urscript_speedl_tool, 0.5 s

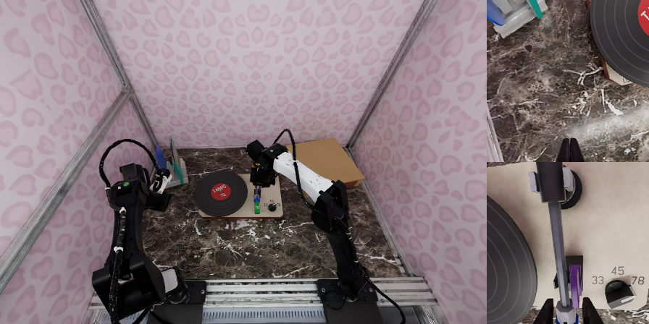R 62 749 500, -13 98 15, 99 14 -8, 24. L -309 697 387, 11 91 39, 97 0 -26, 1. Camera 888, -1 76 65, 100 1 0

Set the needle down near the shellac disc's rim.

speedl(in_tool([0.006, 0.017, -0.072, 0.18, 0.23, -0.03]), a=5) # right
rq_move(190) # right
speedl(in_tool([0.032, 0.133, 0.023, 0.05, -0.03, -0.11]), a=5) # left
rq_move(223) # left
